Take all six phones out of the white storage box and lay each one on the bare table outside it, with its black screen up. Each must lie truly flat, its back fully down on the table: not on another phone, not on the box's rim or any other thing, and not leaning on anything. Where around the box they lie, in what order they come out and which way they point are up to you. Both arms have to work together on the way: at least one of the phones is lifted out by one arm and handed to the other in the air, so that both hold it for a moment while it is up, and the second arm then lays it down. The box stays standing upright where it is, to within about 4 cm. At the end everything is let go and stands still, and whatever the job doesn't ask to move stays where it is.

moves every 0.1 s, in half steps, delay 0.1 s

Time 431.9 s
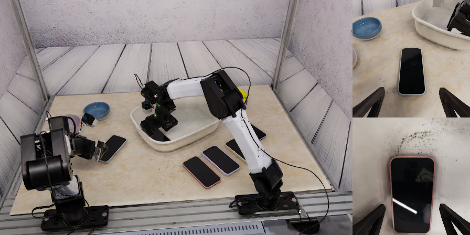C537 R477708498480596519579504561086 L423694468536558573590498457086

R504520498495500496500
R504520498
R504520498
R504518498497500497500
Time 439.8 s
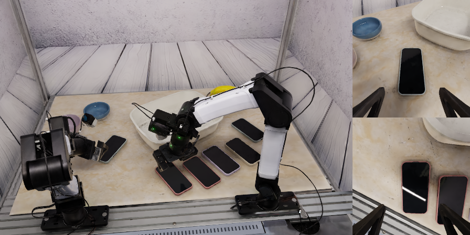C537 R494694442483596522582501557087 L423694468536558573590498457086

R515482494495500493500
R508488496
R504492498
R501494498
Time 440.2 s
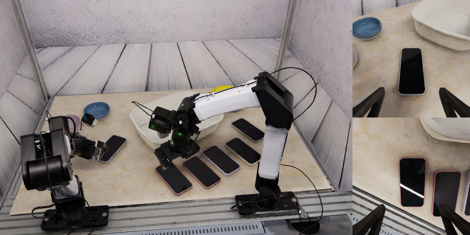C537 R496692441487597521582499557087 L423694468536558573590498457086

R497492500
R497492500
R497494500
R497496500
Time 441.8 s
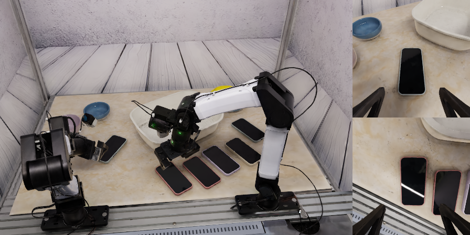C537 R496691441486597520582500558087 L423694468536558573590498457086

hold
hold
hold
hold
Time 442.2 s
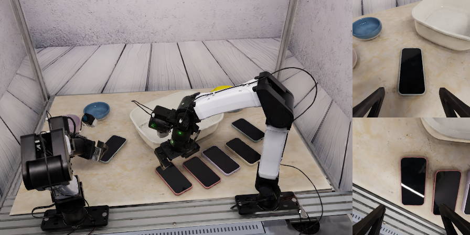C537 R496691441486597520582500558087 L423694468536558573590498457086

done
